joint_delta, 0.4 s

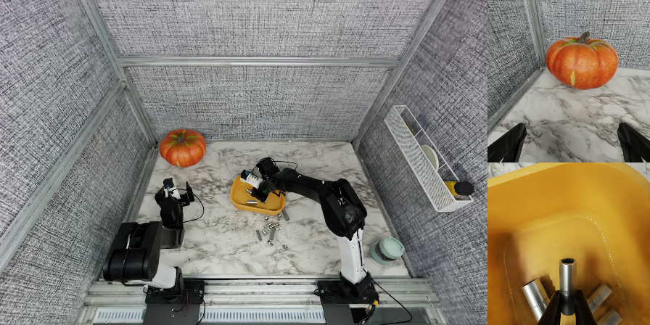R joints 35 122 86 -28 -14 -23, 384 15 38, 22 44 -87, 88 -48 -2, 14. L joints 2 87 14 63 -12 -2, 366 350 124, 96 23 -18, 23 -97 0, 92. Camera -109 66 872, 63 0 -78, 0 -100 0

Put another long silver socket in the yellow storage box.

R504531493562508520486
